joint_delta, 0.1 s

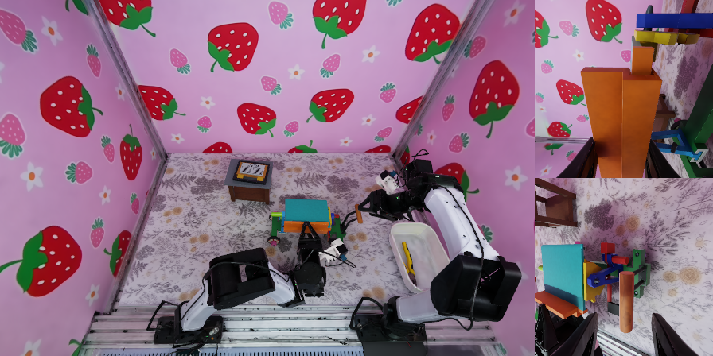R joints -9 83 76 -70 -33 1, 304 -263 198, 29 50 -81, -5 -84 -54, 51. L joints -76 122 53 79 -76 100, 259 -63 160, 100 1 2, 2 0 -100, 41. Camera -122 61 885, 64 0 -77, -1 -100 -1

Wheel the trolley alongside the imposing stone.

R499508460538472495489 L492509501515494506496
